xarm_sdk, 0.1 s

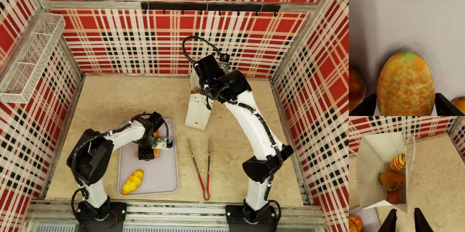R 395 -141 350, 67 -20 -72, -29 -96 0, 22. L 259 139 33, -1 2 -100, -100 -9 1, 74. Camera -125 15 970, 53 0 -85, 2 -100 1
right.set_servo_cartesian([395.1, -140.6, 349.9, 180.0, -44.4, -16.6])
right.set_gripper_position(195)
left.set_servo_cartesian([259.4, 138.6, 33.2, 179.7, 1.2, -85.1])
left.set_gripper_position(664)

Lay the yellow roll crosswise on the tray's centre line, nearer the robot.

right.set_servo_cartesian([395.1, -140.6, 349.9, 179.9, -44.3, -16.6])
right.set_gripper_position(202)
left.set_servo_cartesian([256.4, 139.0, 56.5, 179.7, 1.1, -82.4])
left.set_gripper_position(671)
